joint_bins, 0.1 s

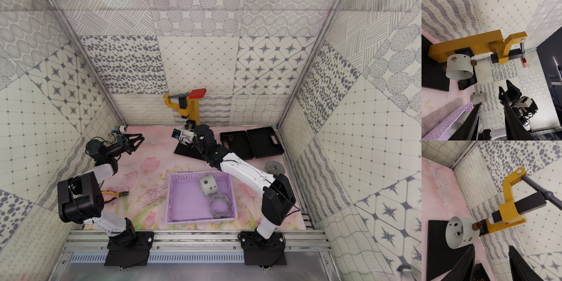R joints 45 96 83 0 14 -54, 412 35 328, 85 48 -24, 44 -39 81, 46. L joints 20 94 49 57 76 -90, 399 284 280, 56 -82 7, -19 -5 98, 32. Camera -118 -60 895, 63 -1 -78, 0 -100 1

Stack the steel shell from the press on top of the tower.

132 136 126 140 141 116 127 128 128 128 128 128 128 88
